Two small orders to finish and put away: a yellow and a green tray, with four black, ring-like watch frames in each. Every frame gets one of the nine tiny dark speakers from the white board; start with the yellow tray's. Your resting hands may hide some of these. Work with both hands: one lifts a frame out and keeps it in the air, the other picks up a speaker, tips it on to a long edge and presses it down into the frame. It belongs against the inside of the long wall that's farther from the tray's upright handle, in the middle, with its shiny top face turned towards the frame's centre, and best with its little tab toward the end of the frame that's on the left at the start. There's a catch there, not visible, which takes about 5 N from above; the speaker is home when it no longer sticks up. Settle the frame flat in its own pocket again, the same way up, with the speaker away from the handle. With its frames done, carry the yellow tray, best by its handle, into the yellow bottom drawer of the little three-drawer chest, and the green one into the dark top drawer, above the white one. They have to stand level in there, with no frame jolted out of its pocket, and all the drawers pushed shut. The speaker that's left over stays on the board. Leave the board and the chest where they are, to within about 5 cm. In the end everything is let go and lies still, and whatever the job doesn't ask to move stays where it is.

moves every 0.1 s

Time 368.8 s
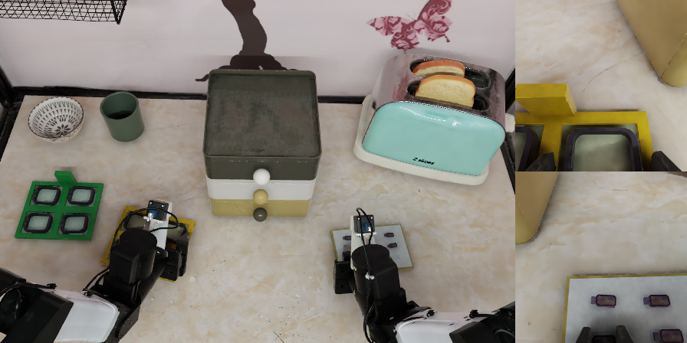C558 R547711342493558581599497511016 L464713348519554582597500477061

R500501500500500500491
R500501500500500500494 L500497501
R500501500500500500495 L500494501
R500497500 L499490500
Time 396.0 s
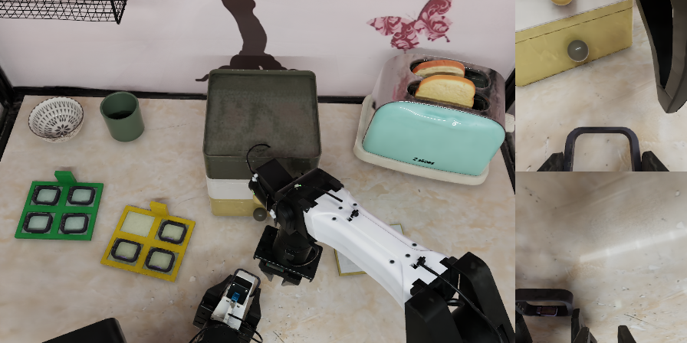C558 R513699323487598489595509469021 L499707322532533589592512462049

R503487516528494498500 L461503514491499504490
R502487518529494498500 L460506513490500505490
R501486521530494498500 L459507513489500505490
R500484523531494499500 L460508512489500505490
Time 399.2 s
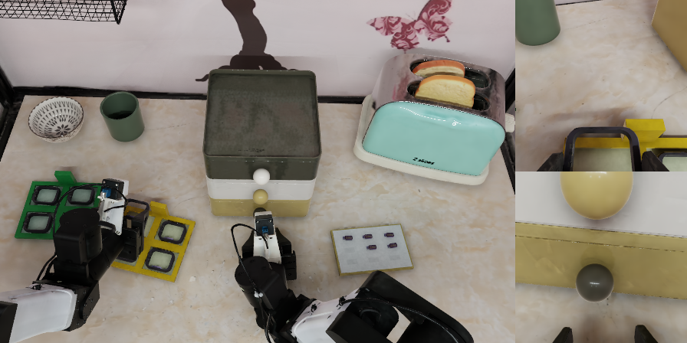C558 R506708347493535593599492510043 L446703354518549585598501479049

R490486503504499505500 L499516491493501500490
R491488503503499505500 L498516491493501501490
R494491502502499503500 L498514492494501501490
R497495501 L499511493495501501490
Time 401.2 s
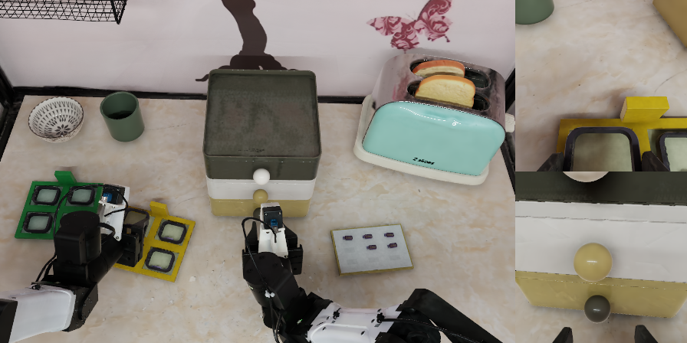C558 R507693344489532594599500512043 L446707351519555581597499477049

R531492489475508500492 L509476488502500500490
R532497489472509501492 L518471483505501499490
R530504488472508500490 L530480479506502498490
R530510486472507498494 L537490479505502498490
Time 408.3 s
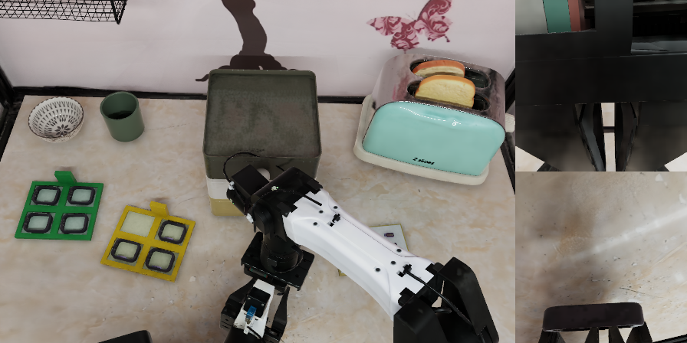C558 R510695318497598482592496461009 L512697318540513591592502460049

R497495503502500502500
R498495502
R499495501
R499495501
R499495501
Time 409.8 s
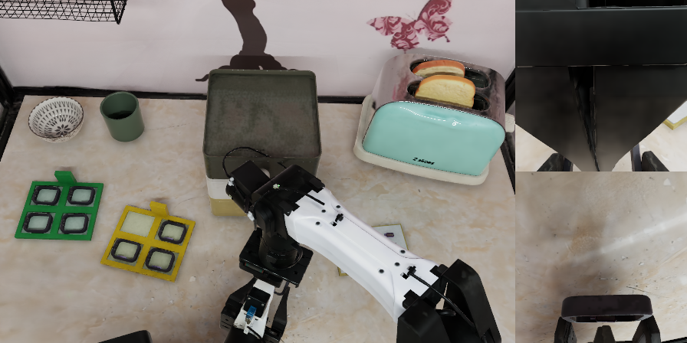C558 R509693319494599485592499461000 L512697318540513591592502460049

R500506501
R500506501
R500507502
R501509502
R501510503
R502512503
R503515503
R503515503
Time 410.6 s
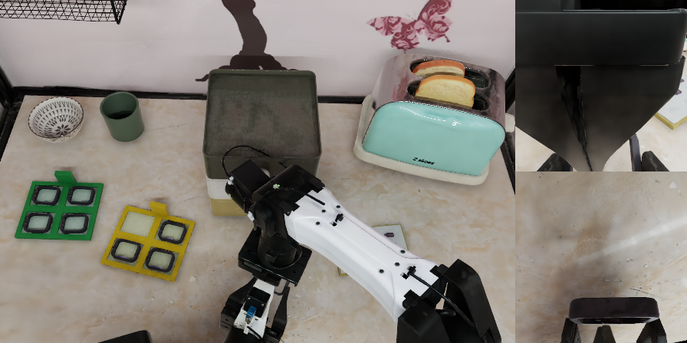C558 R508693320493599486592501461000 L512697318540513591592502460049

R504517502 L499499500
R506520501497499498500 L499497499
R506521501497499497500 L499496499
R507523501497499497500 L499495499500500499490
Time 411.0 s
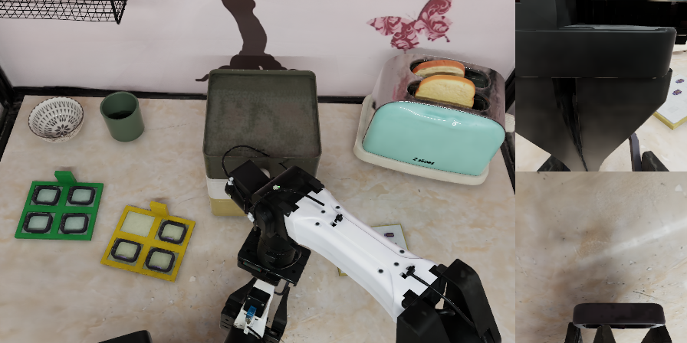C558 R508694320493599487592502461000 L512697318540513591592502460049

R507524503497500497500 L499494499
R508525503497500497500 L499493498
R508526503496500497500 L499491498
R509527504496500497500 L499489498
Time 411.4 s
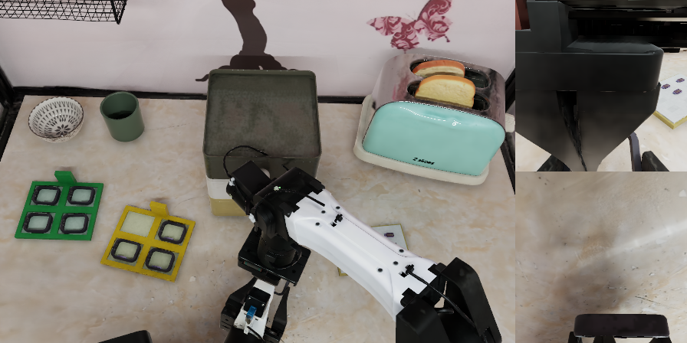C558 R508695321492599488592503461000 L512697318539513591592502460049

R508527503496499497500 L499489498
R509528503496499496500 L499489497500500498490
R509529503496499496500 L499488497
R509529504497500496500 L499486497501500497490
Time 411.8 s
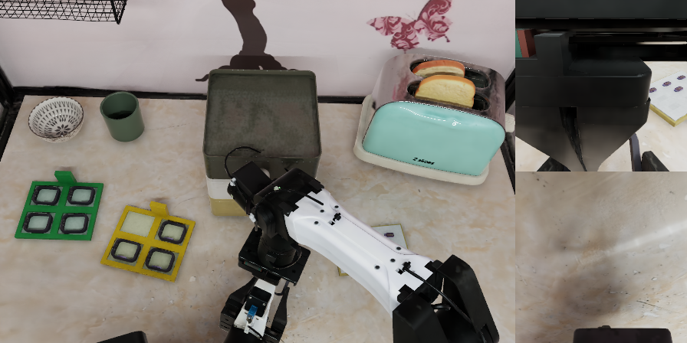C558 R508697321491599486592503462000 L512697318539515591592504460049

R510530505497500496500 L499483497502500496490
R511531506497500496500 L499480497502500494490
R511531507497500496500 L499478497502500493490
R512533507497500495500 L499475496503500493490
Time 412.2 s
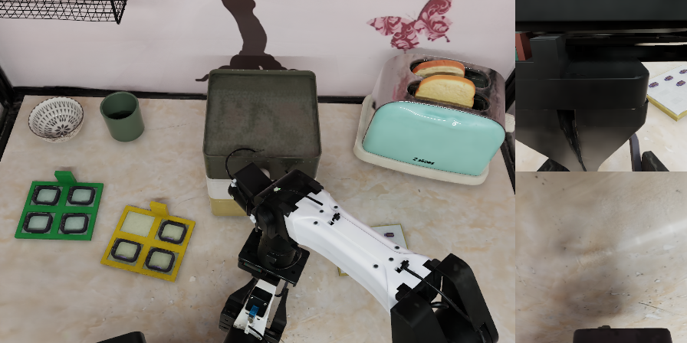C558 R507698321490598485592504462000 L512699318539517591591506460049

R513535508498500494500 L500473496503500492490
R515535509498500494500 L500471496504500491490
R516534509499500494500 L501470497504500490490
R516532510499501493500 L502469497504500489490
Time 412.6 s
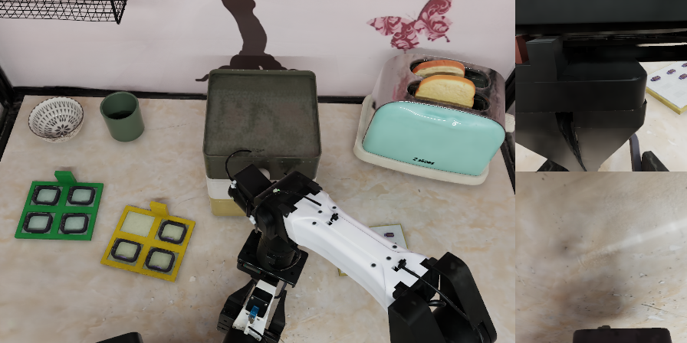C558 R507699321489598484593505462000 L511700318538519590591508460049

R517531510499501493500 L502468497505500489490
R517530510499501493500 L502466497505500488490
R517530510499501493500 L502466498505500488490
R517530511500501492500 L503467498505500488490
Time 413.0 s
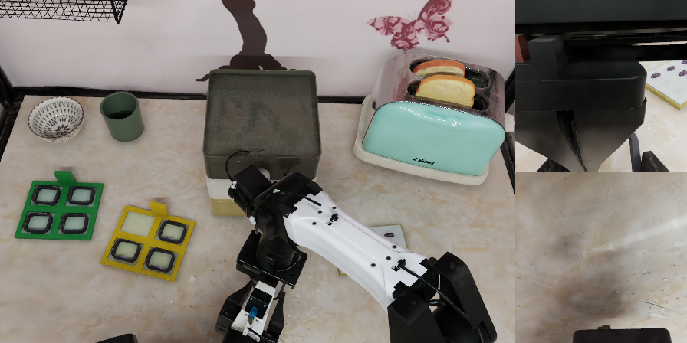C558 R506699320487598482592506462000 L510700317538520590591509459049

R500500500500500500500 L500500500500500500490
R500500500 L500500500
R500501502
R501504504
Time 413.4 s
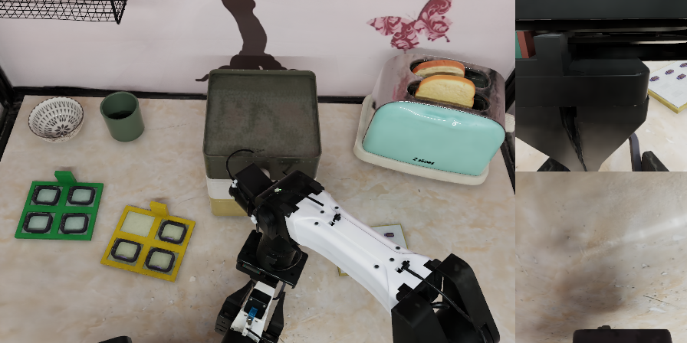C558 R506698320486597482592506462000 L511698317539519590591508459049

R501507504 L500504501
R501508504 L500505501
R501508504 L500505501
R502505504 L500505501
R503502504 L500505501
R504499502500500499514 L500505501
R504495501500500499506 L500505501
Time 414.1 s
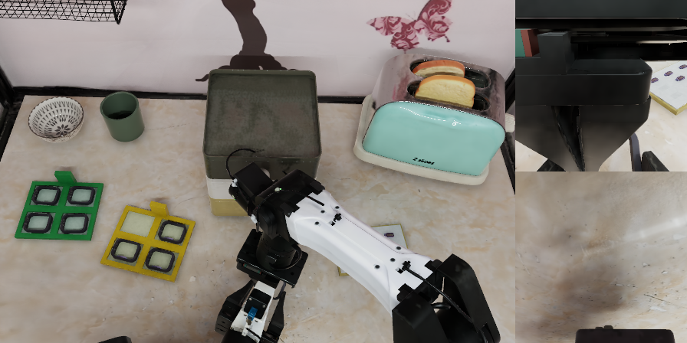C558 R506697320486597483592506462006 L511698317538519590591507460049

R504492499500500499505 L500505501
R504490497 L500506500
R503487497500500501505 L500507500498501503490
R504485495 L500509499498501504490
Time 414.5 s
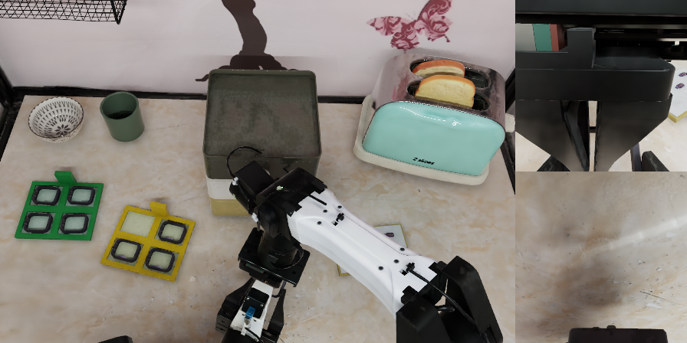C558 R507695320487598484592506462007 L511696317539516591592505460049

R504487495 L499510499498501505490
R504489495 L498511499498500505490
R504492496 L498511499498500505490
R503493497 L498511499498500505490
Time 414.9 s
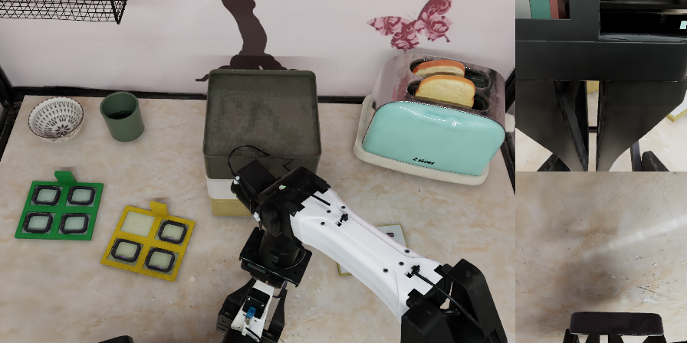C558 R507694319487598484592506462008 L511697317539517590591505459049

R502494498 L498509500498500504490
R501495498 L498506500499500503490
R501498499 L499503500
hold
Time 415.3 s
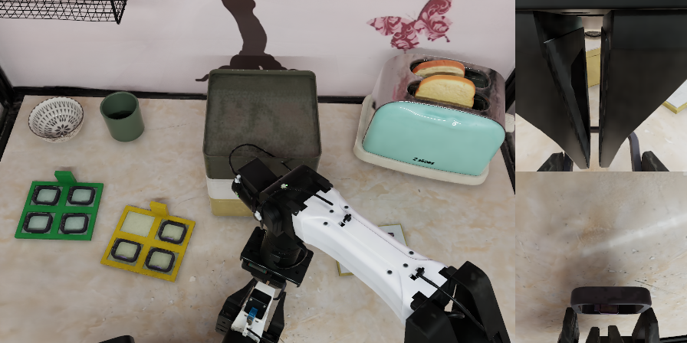C558 R507692318487598483592506462008 L511699317539519590591507459049

hold
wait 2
R501504499499500499508
R501507497498501499508
R501507497498501499505
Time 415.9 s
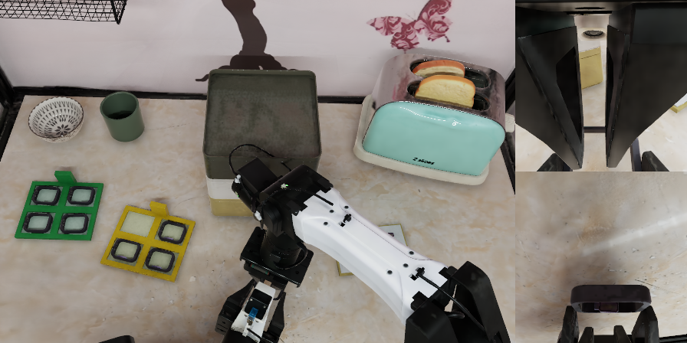C558 R507692318486598483592506462016 L511699317539519590591508459049

R502510496498501499507
R503512496497501498507
R502514496497501498500
R501513498
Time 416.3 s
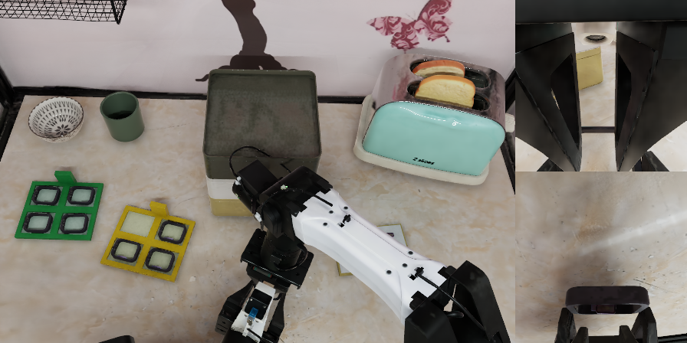C558 R508693318487597482592506462023 L511699317539519590591508459049

R501513498
R501513498
R501512498
R501511498
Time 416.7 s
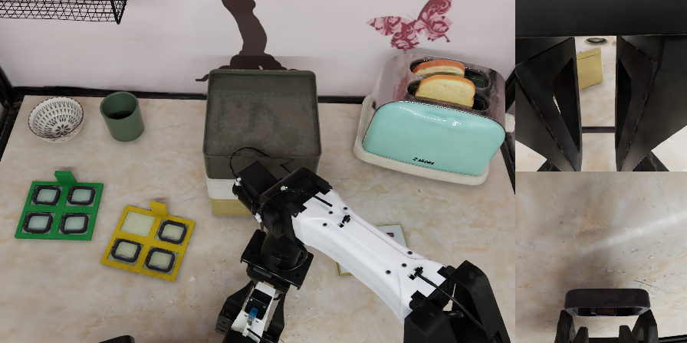C558 R508693318487597482592506462023 L511699317539519590591508459049

R502511498
R501511499
R501510499
R500507500
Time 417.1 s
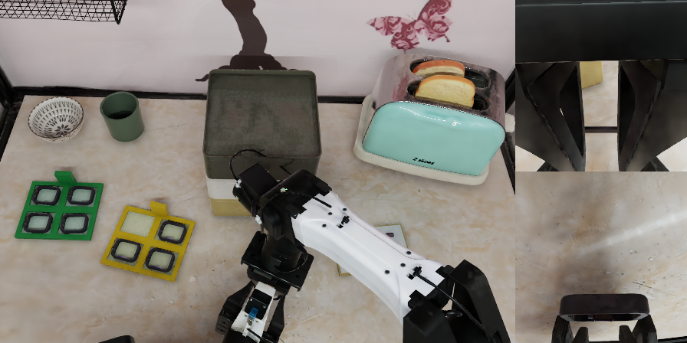C558 R508695317487597481592505462023 L511699317539519590591508459049

R500507500
R501506499
R501505499
R501502499
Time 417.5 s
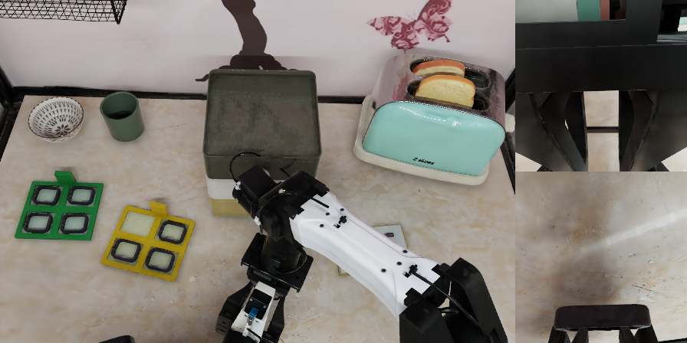C558 R508696317488597480592504461023 L511699317539519590591508459049

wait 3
R500500501
R500501502
R500502502
R500502503
R500502503
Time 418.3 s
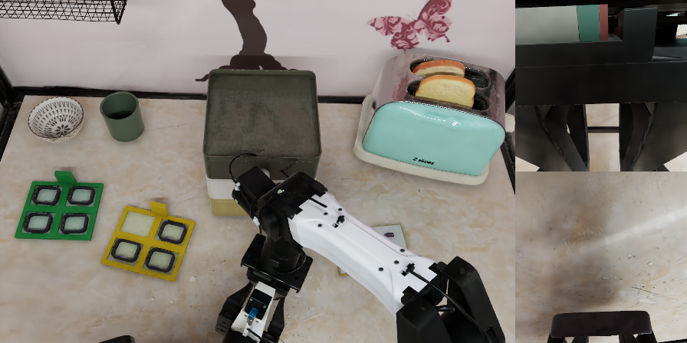C558 R508697317488597480592503461023 L511699317539519590591508459049

R500502504
R500503504
R501504504
R501503504
R501503504
R501503503
R501503503
R501503503
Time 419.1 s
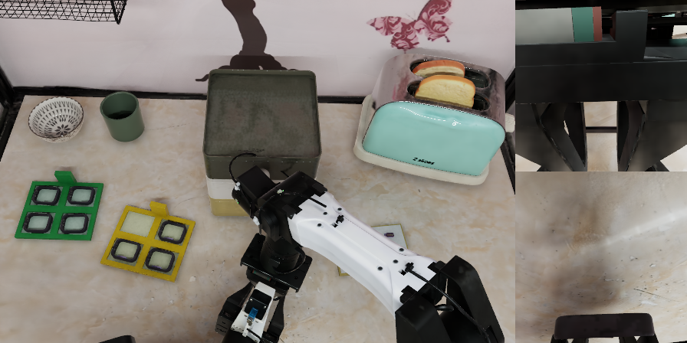C558 R508697318488597480592504461023 L511699317539519590591508459049

R502503503
R502502502
hold
hold
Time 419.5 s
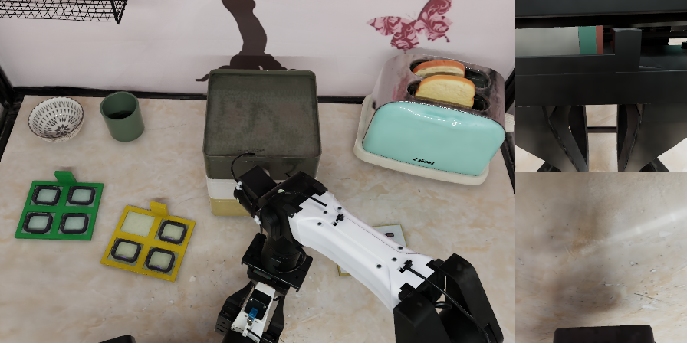C558 R508699318487597480592504461023 L511699317539519590591508459049

R500498500
R500498500
R500498499
R500498499
R500498499
R500498499
R500498499
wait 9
R500499500501500500494
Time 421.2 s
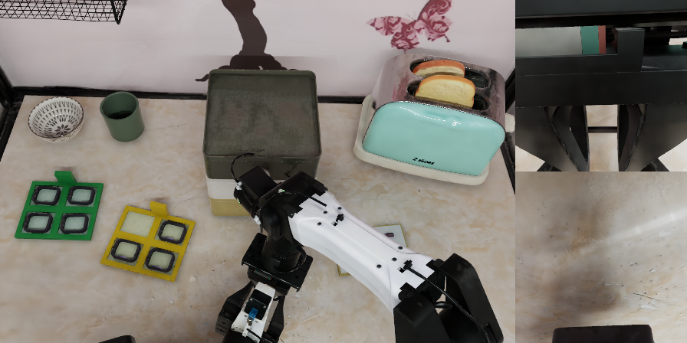C558 R508699318488597480592504461022 L511699317539520590591508459049

R500499500501500500494
R500499500501500500489
R500499501501501500492
R500499501501501501495
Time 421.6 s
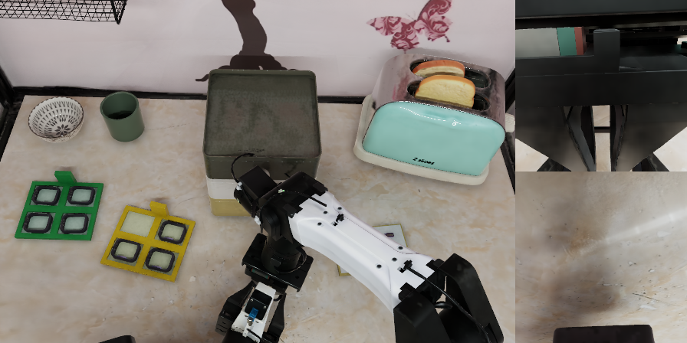C558 R508699318488597480592503461013 L511699317539520590591508458049

R500498501501501501495
R499498501
hold
hold
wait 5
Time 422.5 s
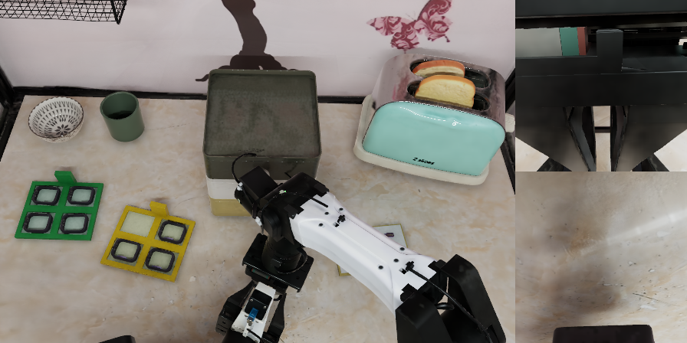C558 R508698318487597480592504461013 L511699317540519590591508458049

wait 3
R500502502 L499498500
R500505504 L499496499
R500506504 L499495499
R500509504 L499494499
R500512505 L499492499
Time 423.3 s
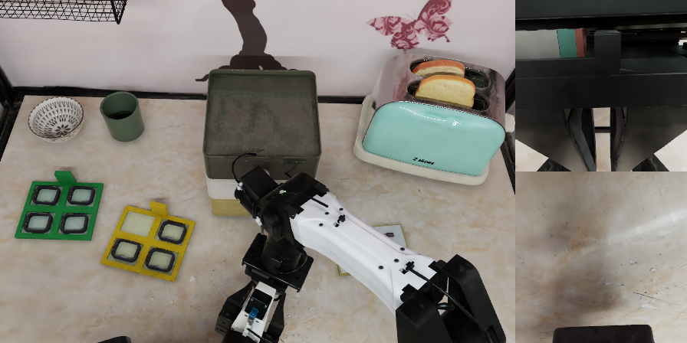C558 R508698318487597480592504460013 L511699317539521590591509458049

R501513506 L499491499501499498490
R502516507 L499489499501499497490
R503518508 L499487499501499496490
R504519508 L500486499502499496490
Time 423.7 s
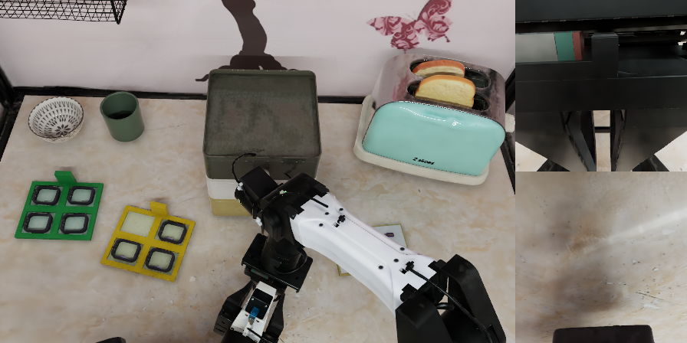C558 R508698318486597480592505460013 L510699316539522590590510458049

R505522509 L500484499502499495490
R505525511 L500482499502499494490
R506525512 L501480499503499494490
R507527513501499497490 L501478498503499493490
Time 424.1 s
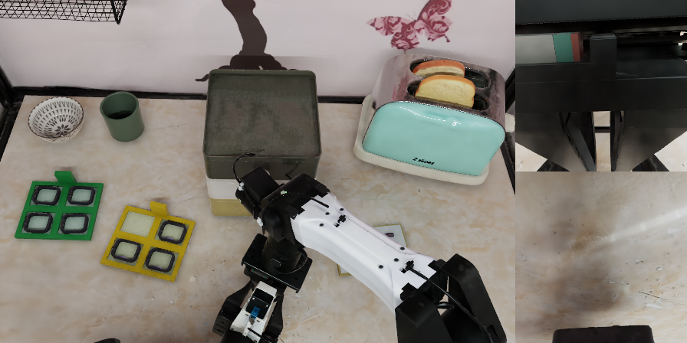C558 R507699318484596479591507460013 L510699316538524589590512458049

R508530514501499497490 L502476498503499492490
R508532515502499496490 L502475498504500491490
R509534516502499495490 L502473498504500490490
R510537518502499495490 L503471498504500490490
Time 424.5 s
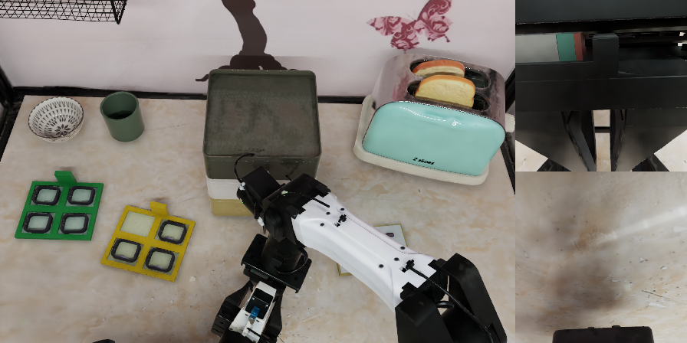C558 R507699317481596477592508461013 L509699316538525589590513458049

R511538519503499494490 L504469498505500489490
R512537519503500493490 L505469499505500489490
R513536519504500493490 L505469499505500487490
R514536519504500492490 L506468499506500487490
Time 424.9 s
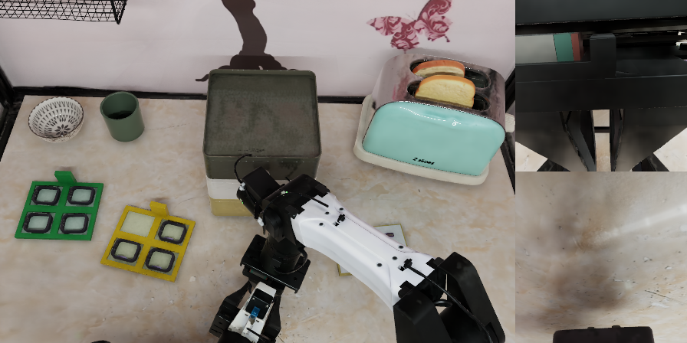C558 R506700317480595476592509461013 L509700316537527589590514458049

R514536520504500492490 L506467499506500487490
R514535520504500492490 L506467499506500487490
R515535520504500492490 L507468500506500487490
R500500500500500500490 L500500500500500500490
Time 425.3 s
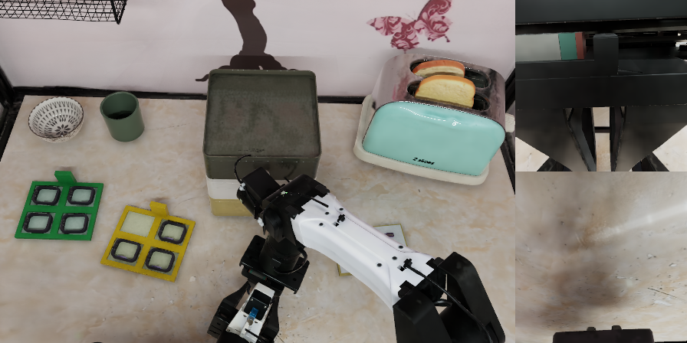C558 R505699317479594475591510461013 L508699315537527589590515458049

R500500500 L500500500
R500502501
R500507503 L500503501
R500510503 L500507501
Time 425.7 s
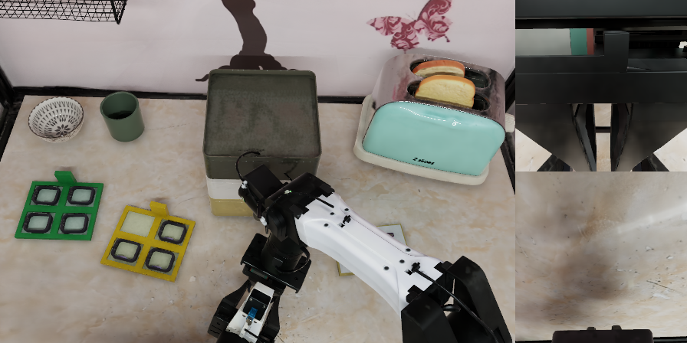C558 R506697317478595476591512461013 L508697315537525589590513459049

R500511503 L500509501
R499511503 L500508501
R500511503499500499514 L500508501
R500512503499500499507 L500508501
R500510502499500499509 L500508501
R501507502 L500507500
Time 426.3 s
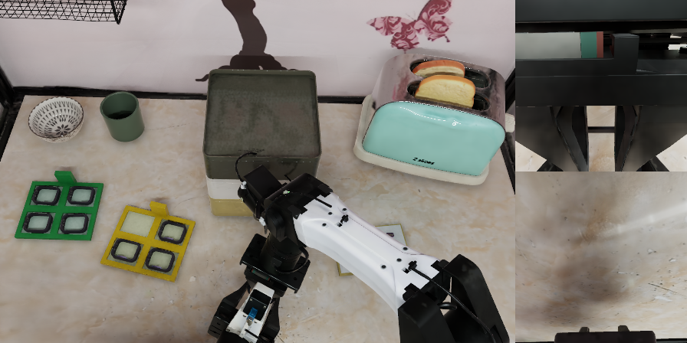C558 R505698317478594476591511460022 L508698315537526589590514459049

R502499501 L500504500
R503493501 L500503500
R503488502 L500503500
R503484502 L500504500
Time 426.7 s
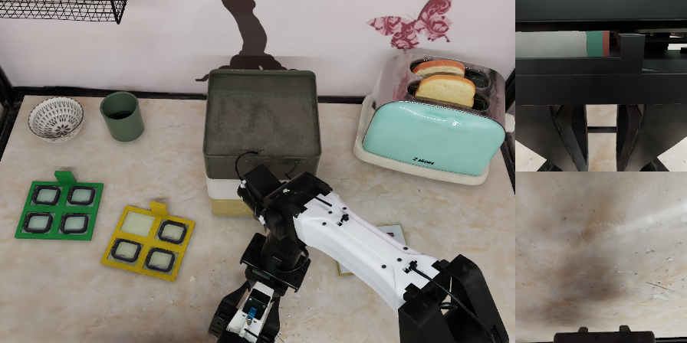C558 R506697317479595476591510460023 L508697315538524590590512459049

R502486502 L499506499
R502489501 L498509499498500504490
R501492501 L497510499498500505490
R501493500 L497510499498500505490
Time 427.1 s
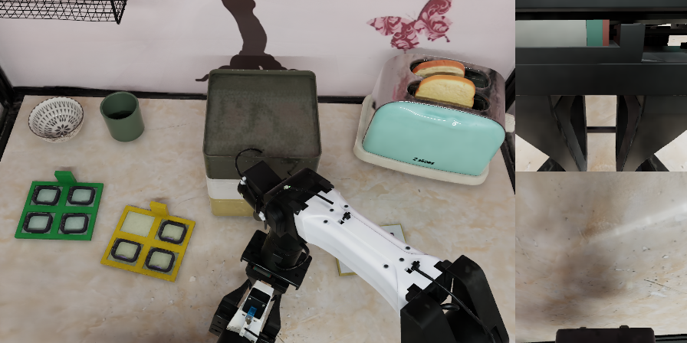C558 R506696318480595477591510460023 L509696316538523590590512459049

R501493500 L497510499498500504490
R501493500 L497508499498500504490
R501494499 L498506499
R501495498 L498503500
